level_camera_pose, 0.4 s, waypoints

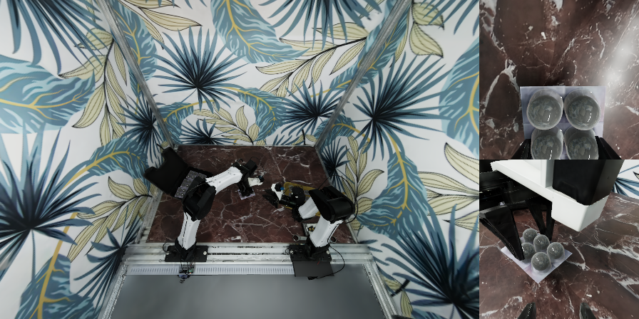R 169 822 396, -86 23 45, 47 4 88, 34. L 56 832 415, 20 98 4, 33 -3 -94, 50. Camera 900, 1 78 62, 100 -2 0
R542706349414523545547504588034 L514708354520598504533497406050

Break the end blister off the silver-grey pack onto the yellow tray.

R535705351413518546547502588034 L515705355522597507534499406047
